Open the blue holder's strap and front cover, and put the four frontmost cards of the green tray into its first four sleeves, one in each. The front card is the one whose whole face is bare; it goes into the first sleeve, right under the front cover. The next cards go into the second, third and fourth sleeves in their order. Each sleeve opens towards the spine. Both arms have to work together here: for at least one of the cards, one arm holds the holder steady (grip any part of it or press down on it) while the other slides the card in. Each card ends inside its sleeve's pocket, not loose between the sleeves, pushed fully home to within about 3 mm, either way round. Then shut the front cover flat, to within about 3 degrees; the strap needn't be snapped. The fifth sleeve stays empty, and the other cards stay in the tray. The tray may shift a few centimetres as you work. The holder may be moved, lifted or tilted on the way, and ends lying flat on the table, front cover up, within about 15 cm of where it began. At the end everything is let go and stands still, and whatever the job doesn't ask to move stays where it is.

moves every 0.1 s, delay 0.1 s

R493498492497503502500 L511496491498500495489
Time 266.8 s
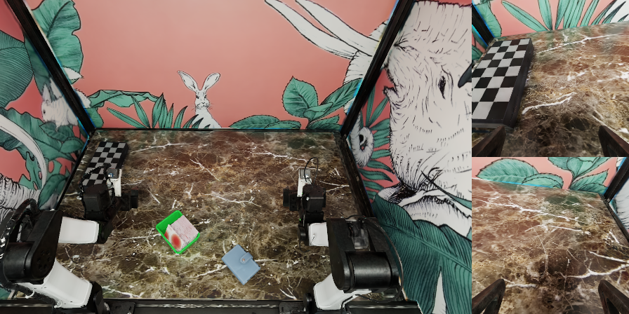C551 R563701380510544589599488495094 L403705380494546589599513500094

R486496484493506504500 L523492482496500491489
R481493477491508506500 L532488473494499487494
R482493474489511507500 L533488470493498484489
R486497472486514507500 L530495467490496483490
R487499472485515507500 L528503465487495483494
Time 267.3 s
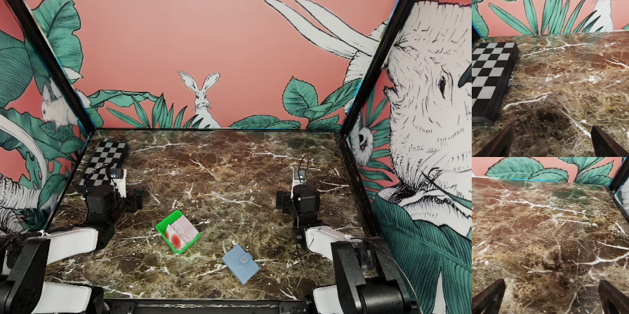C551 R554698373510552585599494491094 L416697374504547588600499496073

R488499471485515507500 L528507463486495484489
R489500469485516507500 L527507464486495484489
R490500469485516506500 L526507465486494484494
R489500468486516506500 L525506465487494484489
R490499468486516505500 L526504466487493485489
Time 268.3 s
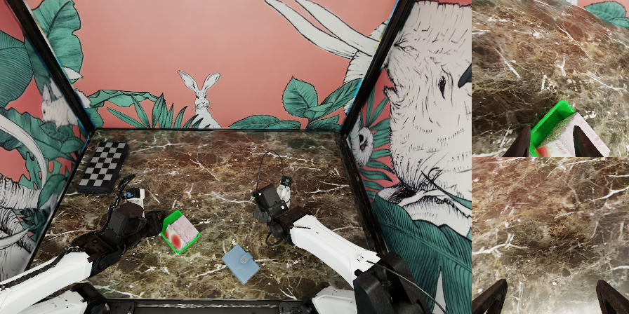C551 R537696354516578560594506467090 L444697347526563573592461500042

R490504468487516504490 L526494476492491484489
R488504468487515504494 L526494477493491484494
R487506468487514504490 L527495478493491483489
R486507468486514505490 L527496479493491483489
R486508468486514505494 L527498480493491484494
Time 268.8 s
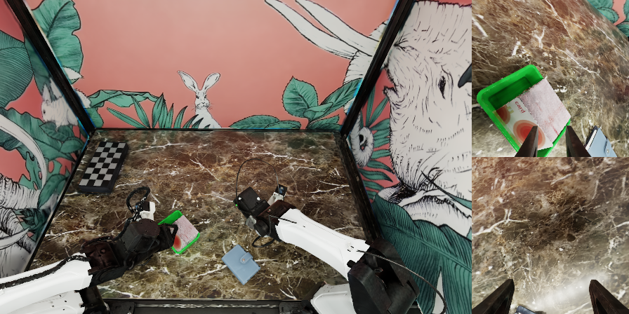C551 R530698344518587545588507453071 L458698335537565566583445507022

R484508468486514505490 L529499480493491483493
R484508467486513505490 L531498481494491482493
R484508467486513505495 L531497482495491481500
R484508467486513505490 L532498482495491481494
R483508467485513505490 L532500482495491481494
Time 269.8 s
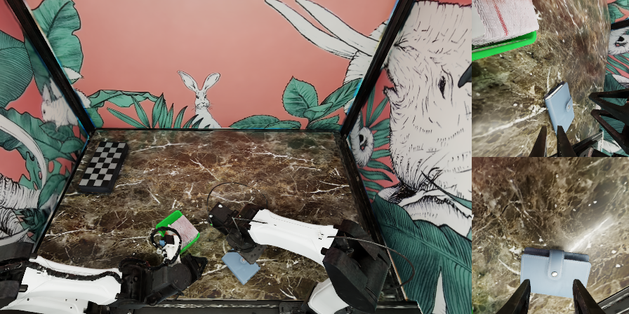C551 R512706324508599514571504430043 L484707312557561555560423523010

R497501484492507500500 L521496494497493485490
R501499489495504498500 L519494495498493487490
R503498492496502497500 L518498493498494489500
R504498494497501497500 L517497494498495490500
R505498494497500496500 L515494497499495491500
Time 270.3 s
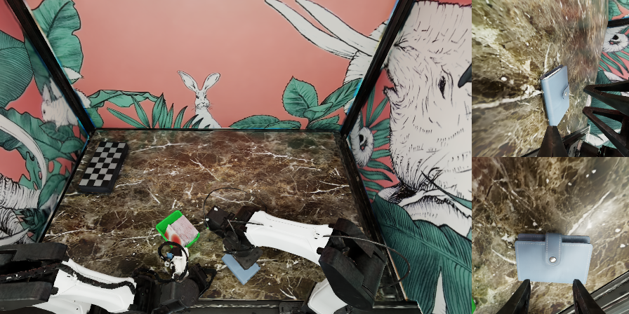C551 R510706321505599509567503426043 L490709307562557554550419529000

R506499495498500496500 L514493499499495492500
R505499495498500496500 L512494498500496493500
R505500496499500497500 L511495499500496494500
R503500498 L510497498500497495500
R502500500 L510497499500497495500
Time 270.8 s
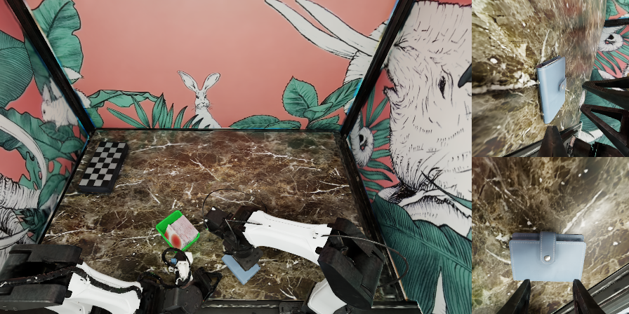C551 R511706319508599507567499426043 L493709305564554554544416532000

L508496500500497496500
L506495502501497497500
L504494503501497497500
L503495503501497498500
L502496502501497499500
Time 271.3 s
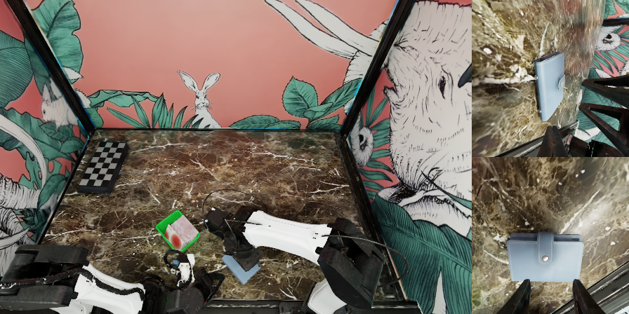C551 R512706319509599507567499426043 L495709305566553554541415533000

L502497502501497499500
L501498502
L500500502
hold
hold
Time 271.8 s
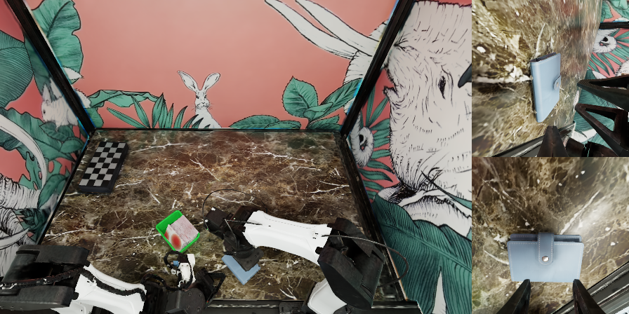C551 R512706319509599507567499426043 L496708305565551556539414533000

hold
L499502500
L499502500
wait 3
R499508502503500497500
R498515503505501494500
R498519504506501493500
R500516504505502494500
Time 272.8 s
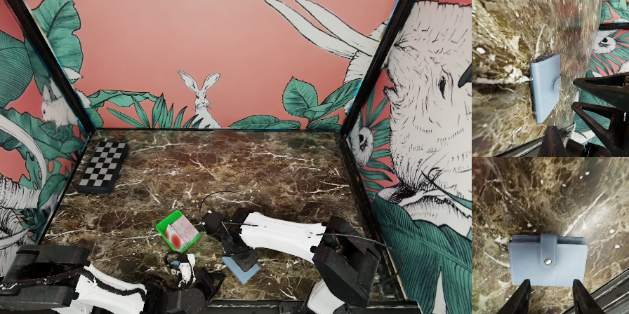C551 R510709320513599510568499427043 L496708305565551556539414533000

R502513504505503495500
R504512503505503496500
R504513501504502496500
R505513501503502496500
R505510501502502496500
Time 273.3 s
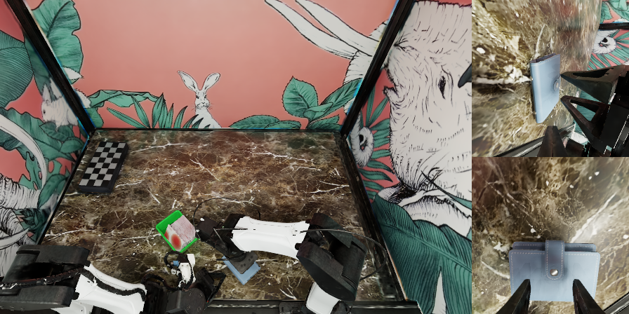C551 R510713321517597516567500426043 L496708305565551556539414533000

R505510500501501497500
R505511499
R505510498
R506508497
R506505497
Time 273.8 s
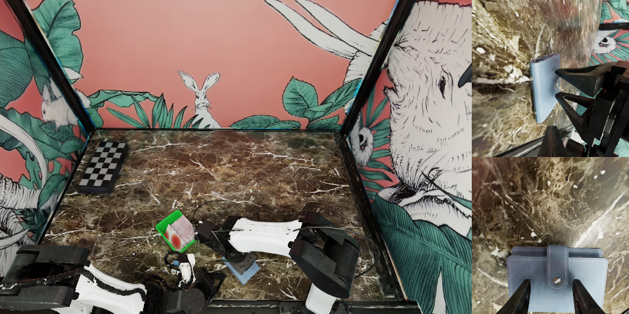C551 R510715322518597517566501425043 L496708305565551556539414533000

R506504497
R506504497
R506504497
R505503498
R503502499
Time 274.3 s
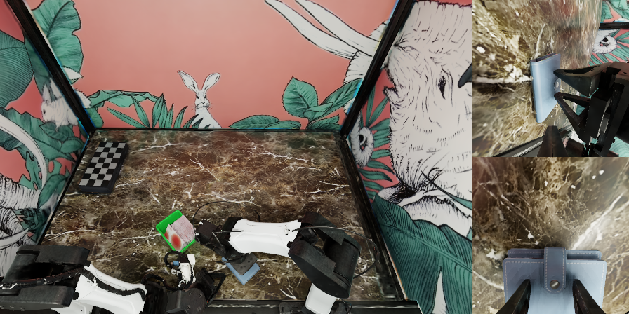C551 R511716322519597517566500425043 L496708305565551556539414533000

hold
hold
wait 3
R500500500500500500466
R500500500500500500466
R501500499500500499483
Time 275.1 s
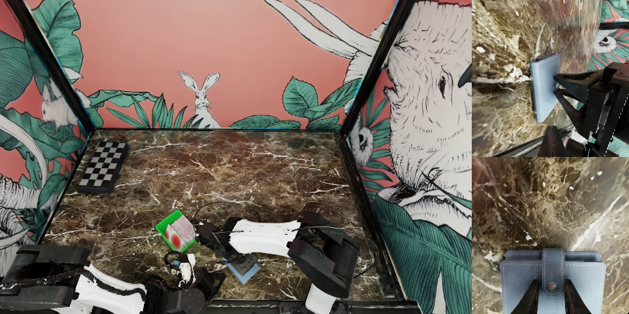C551 R511716322519597517566500425021 L496708305565551556540414533000

R500500499500500499489
R501500499500500500489
R501500499500500500489
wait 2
R504499503500498500490
R507497507500497500490
R514497515500493500490 L507501506501498500500
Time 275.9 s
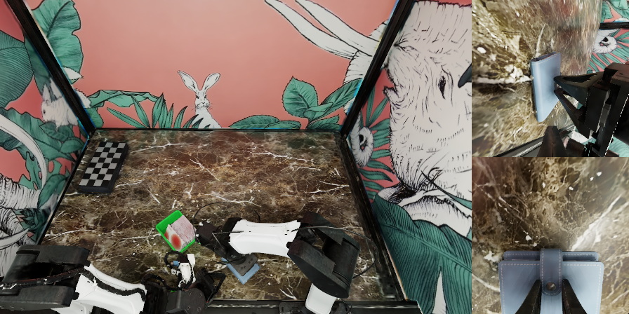C551 R511716322520597517567500425021 L496708305565551556540414533000

R520497522500489500490 L514503513501497499500
R522497525500488500490 L525503522502494498500
R518497524501487500490 L535496530502492494500
R515497523502487500490 L541492534502491492500
R509497517502489500490 L531490524502493492500
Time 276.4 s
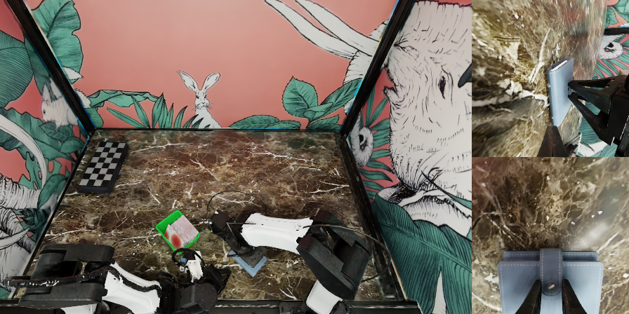C551 R518716328517597517574499433021 L503714312560553560540415534000

R508498516502491500490 L528492523502494493500
R507499515502493500490 L525494523502494494500
R507499515503494500490 L526496526503494495500
R506500513503496500490 L521494522502495495500
R505500511503497500490 L517495518502496495500
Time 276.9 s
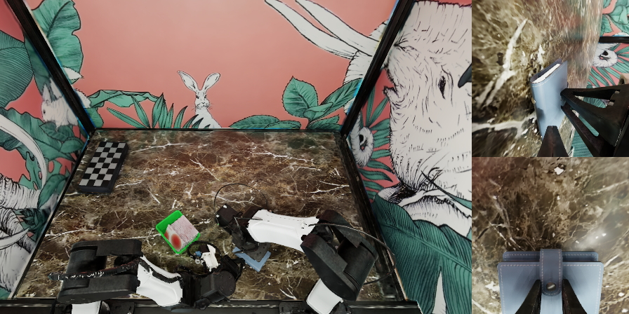C551 R520716331516597518579498439021 L511716319558550564536414536000

R504499510503498500490 L515495516502497496500
R504500509 L515497516502498496500
R504499509 L512496514501498496500
R504500509 L511496511501499496500
R503499508 L511497508501499496500
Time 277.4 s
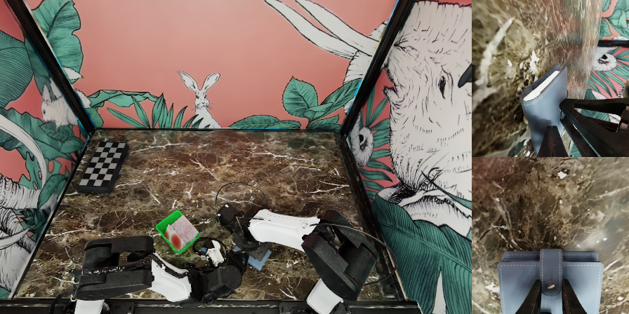C551 R520716332516597518580499440021 L514717323557549566534413536000

R502500507 L510498507501499496500
R502500507 L509500506501499496500
R502499507 L506503505
R502499507 L505503505
R502499506 L504504505
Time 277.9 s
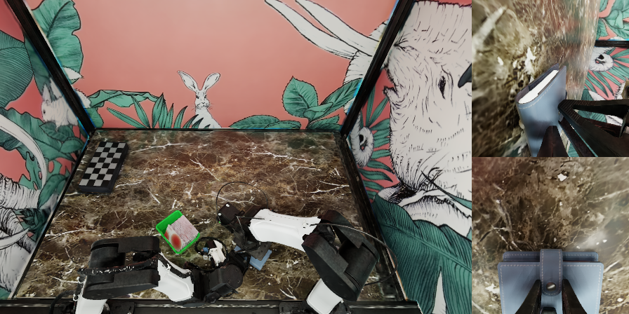C551 R521716332515597519580499440021 L516718324558546567531411535000

R501500505 L503504504
R501500504 L503504504
R501499504 L502504503
R501500504 L502504503
R501499504 L501504503
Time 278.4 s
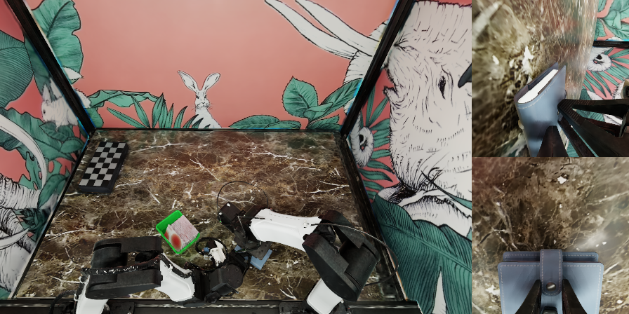C551 R521716332515597519580499441021 L517717324558545567530411534000

R501500503 L500504502
R501500503 L499504501
R500500502 L498504501
R500500502 L498504500
R500500502 L498504500
R500500502 L498503500
R500499502 L498503500
R500500502 L498503500
R500500502 L498503500
R500499502 L498502500
R500499503 L498502500
R500500502 L498502500
R500499502 L498502500
R500500502 L498502500
R500499502 L498502500
R500500502 L498502500
R500500502 L498502500
R500500502 L498502500
R500499502500501500490 L498503500
R501499502499500501490 L498504500
R501498503495500504490 L498504500
R501496503491499508490 L498505500
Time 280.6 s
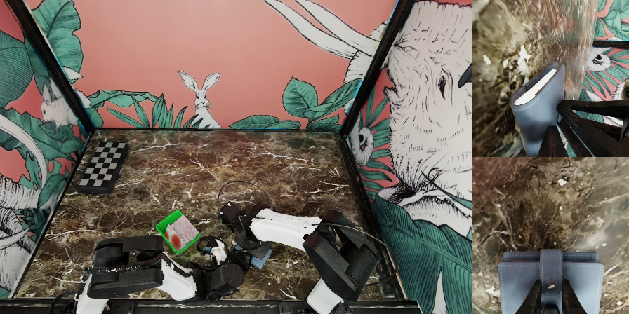C551 R521716333514597518581499441021 L517717325559545567529411535000

R502495503486499511490 L498505499
R501494503483498513490 L498506498
R500494503481497514490 L497507496499501503500
R499495502480496515490 L496510494499501504500
R499495502479496515490 L495512493499501505500
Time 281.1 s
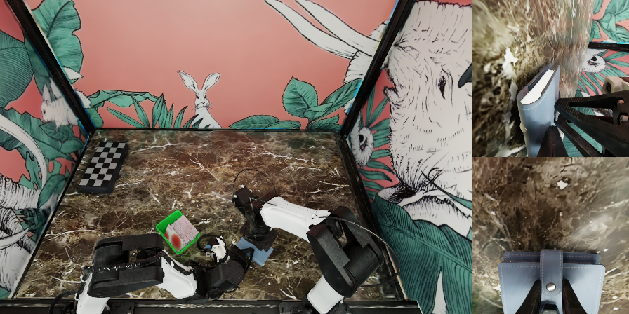C551 R523716335498600499579501439021 L518715327559542569524409534000

R500496503479496515490 L494515493499502507500
R500497503479496515490 L493518491498503508500
R501498504479497515490 L492521490497503509500
R503498506483498513490 L491521490497503509500
R504497509488498509490 L491521490497503509500
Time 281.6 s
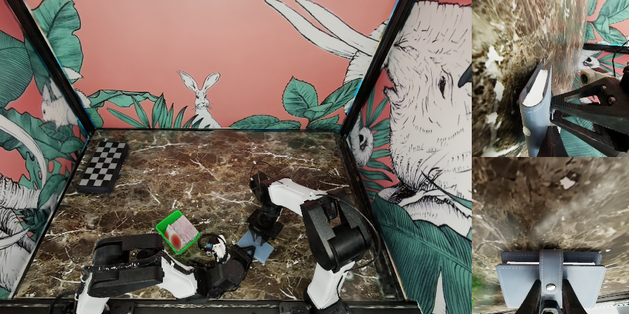C551 R523715335479593471580500440021 L519713328560540570522408533000

R504497510494498506490 L491521490497503509500
R506498514500499501490 L491521490497503509500
R507498516503500499490 L491521490497503509500
R508498518506500497490 L490522490497503509500
R510497521507500496490 L490522490497503509500
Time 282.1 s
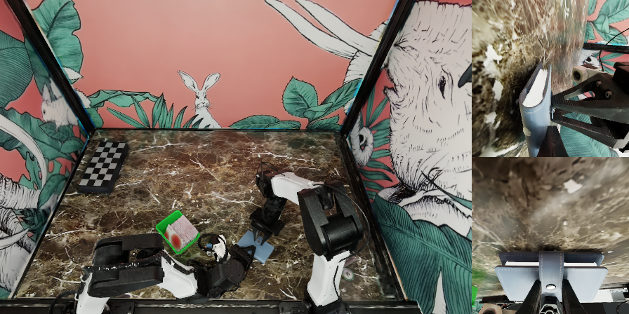C551 R524715336474590465581500441021 L519713328560540569522408533000

R510498520507500496490 L490522490497503509500
R509498520507500496516 L490522490497502509500
R509498520506500496516 L490522490497502509500
R505496517505501498512 L492516491498502507500
R493494506 L499504495
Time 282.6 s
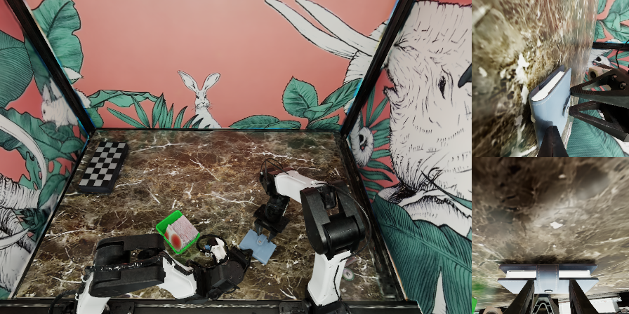C551 R530717341481594472580498441035 L517718327558545568529411535000

R488493500498499504500 L499504495
R488493498498500505500 L499504494
R490494495497500504500 L499504495
R492496492497500503500 L499504495
R495497494497500502500 L499504495
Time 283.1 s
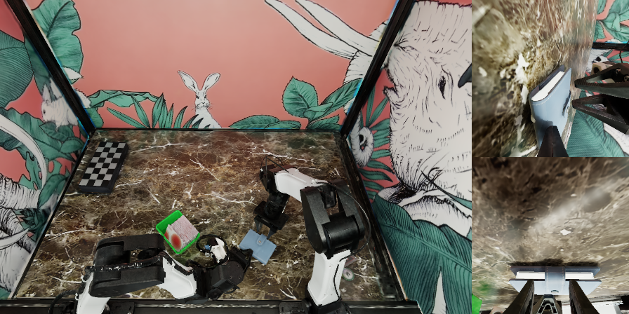C551 R528715342480594472581500441035 L517718327558545568529411535000

R497498497 L499504494
R499498499 L499504495
L499504495
L499504494
L499504495
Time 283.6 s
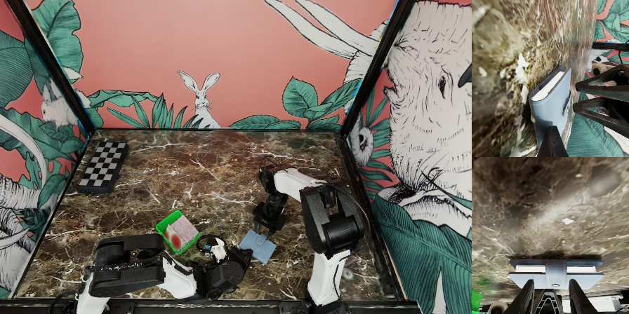C551 R527715341478593470581500441035 L517718327558545568529411535000

L499504494
L499504494
L499504494
L499504495
L499504495
R499501498506500496500 L499498497499498502500
R498501496512500492500 L499491499499495502500
R498501493517500488500 L503492500499495502500
R499498496521501487500 L506492502499495501500
R500499501523503486500 L508494503500497500500
R502500503524504486500 L510496502
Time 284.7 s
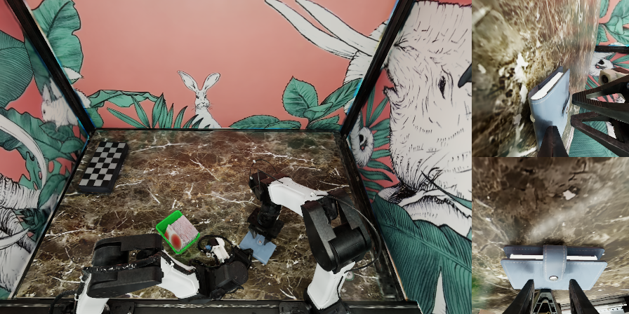C551 R524714336490598484583500444035 L517718327554548569532412537000

R502502504524504486500 L510499501
R503501505524505486500 L509502501500499497500
R504500508519505490500 L508502500500499496500
R505501510516505492500 L507505500500500496500
R505502510513505494500 L507508499499500497500
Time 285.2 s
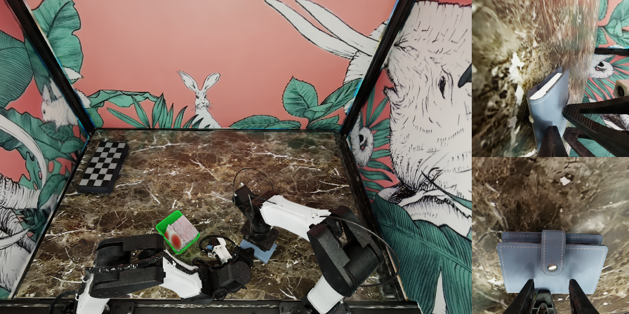C551 R523715334504600503583499444035 L518718328553547571531412536000

R504502507512504495500 L506509499
R503504506511503496500 L505509498
R503505506510502497500 L505509498
R503503507509502498500 L504509497
R502501507507502498500 L504509497
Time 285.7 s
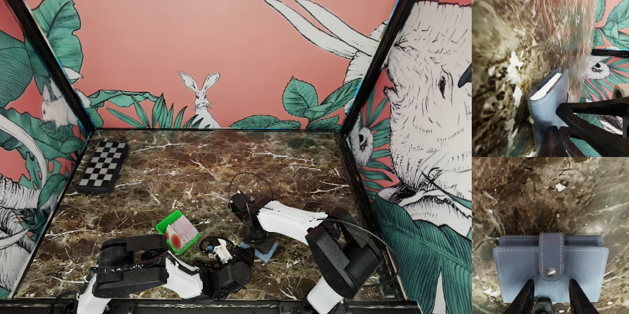C551 R523716334509599509582498443035 L519718328553545572528411536000

R502501507506502499500 L504509497
R502501507506501499500 L504509497
R502501507506501499500 L504509497
R502501507506501499500 L504509497
R503501506505501499500 L504509497
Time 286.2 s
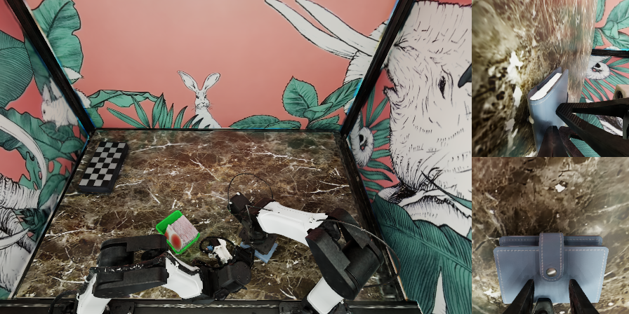C551 R523716334509599511582499443035 L519718328553545572528411536000

R503501506504501499500 L504509497
R503501505503501499500 L504509497
R503501505 L504509497
R502500504 L504509497
R502500502 L504509497
